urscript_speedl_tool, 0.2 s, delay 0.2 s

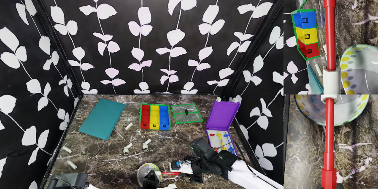R 171 733 196, -54 84 1, 1 0 100, 14. L 39 724 190, 17 51 84, -8 86 -50, 15. Camera 836, -1 72 70, 100 1 0

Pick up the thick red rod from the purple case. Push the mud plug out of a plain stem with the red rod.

speedl(in_tool([-0.003, -0.004, 0.001, 0.00, -0.02, 0.03]), a=5) # right
rq_move(255) # right
speedl(in_tool([0.048, 0.001, 0.011, 0.00, 0.03, -0.02]), a=5) # left
rq_move(221) # left
